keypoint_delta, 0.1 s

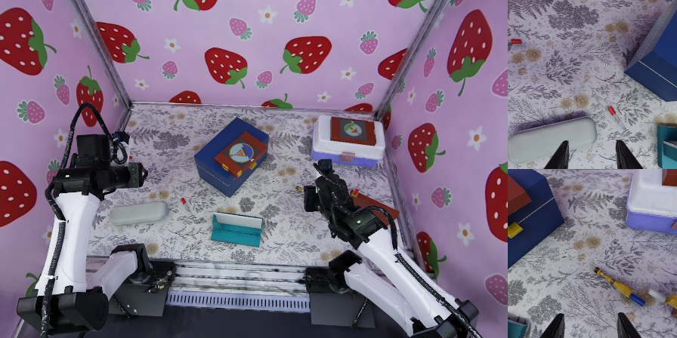R 188 728 416, -13 62 78, 99 8 11, 42. L -329 679 435, 13 80 59, 99 -13 -5, 37. Camera 911, 1 83 56, 100 -1 0

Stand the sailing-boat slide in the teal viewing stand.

R478497510484440528486474521 L500500500504499500495500501
